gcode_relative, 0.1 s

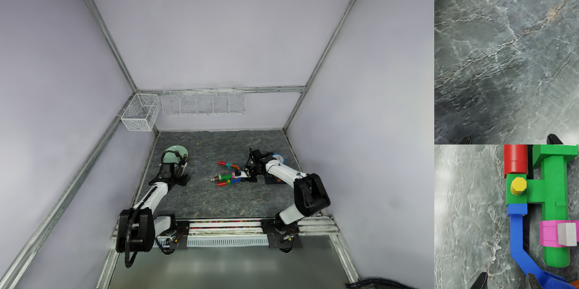R 255 -118 71, -1 54 -84, 99 13 8, 29. L 280 250 62, 50 -32 -81, -36 -92 14, 51. Camera -108 38 889, 62 0 -78, -2 -100 -1

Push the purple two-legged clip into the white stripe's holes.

T1 G91 G1 X-0.3 Y0.0 Z0.3 A0.0 B0.0 C0.0 S29.4
T2 G91 G1 X-5.5 Y10.8 Z-0.1 A0.1 B1.2 C3.9 S51.9
